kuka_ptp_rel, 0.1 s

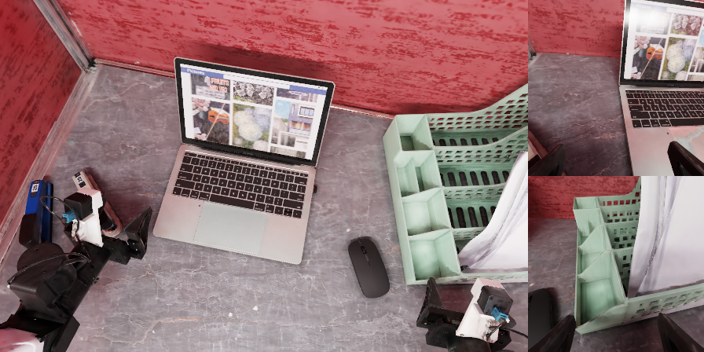R joints 2 84 23 38 0 -2, 385 -298 99, 91 2 -41, 4 -100 4, 80. L joints 2 89 20 50 6 -5, 390 301 102, 95 -8 -31, -5 -99 11, 94. Camera 242 -4 761, 38 10 -92, 23 -97 -1

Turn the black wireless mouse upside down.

R: PTP_REL {A1 1.69, A2 -1.85, A3 3.03, A4 -8.16, A5 0.44, A6 -0.39}
